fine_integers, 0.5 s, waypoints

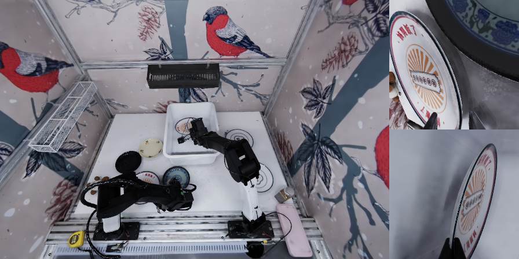R 503 -51 86, 69 26 -68, 63 25 74, 4. L 149 149 29, 41 58 -71, -39 -59 -71, 31. Camera -121 -63 877, 64 1 -77, -1 -100 -2
50299,-5127,8565,14233,20784,9044,411,14877,14921,2863,-22721,7004,-3070,3069

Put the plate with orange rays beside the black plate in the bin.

50501,-4929,4765,14142,21137,8866,0,15281,15317,2463,-22674,7109,-2958,3050
